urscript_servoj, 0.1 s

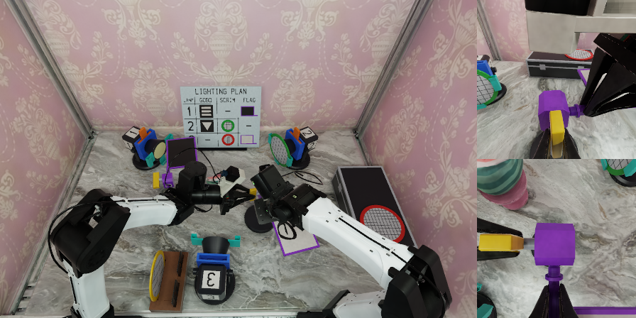R joints 38 78 61 -46 14 21, 280 -139 157, 49 7 -87, 23 -97 4, 10. L joints -36 109 58 35 45 11, 321 -86 164, 11 -97 -20, -99 -12 1, 11. Camera -127 -39 879, 63 -1 -77, -1 -100 1
servoj([0.6587, 1.3534, 1.0651, -0.8059, 0.2375, 0.3683]) # right
rq_move(228) # right
servoj([-0.6359, 1.9068, 1.0183, 0.6141, 0.7902, 0.1879]) # left
rq_move(224) # left

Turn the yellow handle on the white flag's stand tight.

servoj([0.6473, 1.3793, 1.0909, -0.8060, 0.2303, 0.3580]) # right
rq_move(255) # right
servoj([-0.6376, 1.9054, 1.0184, 0.6199, 0.7950, 0.1853]) # left
rq_move(232) # left
